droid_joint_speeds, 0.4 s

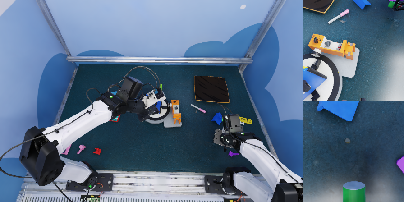R joints 7 57 23 -32 8 19, 211 -311 44, 40 -11 -91, -27 -96 0, 20. L joints -37 82 64 -30 25 25, 267 18 207, 24 -70 -67, -95 -32 0, 9. Camera -123 27 847, 57 2 -82, 2 -100 0

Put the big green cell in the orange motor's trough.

[0.00, 0.00, 0.00, 0.01, 0.00, 0.00, 0.90, 0.00, 0.00, 0.00, 0.00, 0.00, 0.00, 0.90]
